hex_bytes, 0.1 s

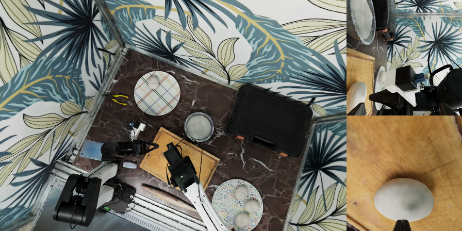R 36 827 -113, -1 100 0, 89 1 45, 0. L -78 757 -22, 100 1 5, 0 -100 1, 79. Camera 909, 0 99 15, 100 0 0

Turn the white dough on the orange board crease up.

8027FE806800800800FF9800800800800800800214
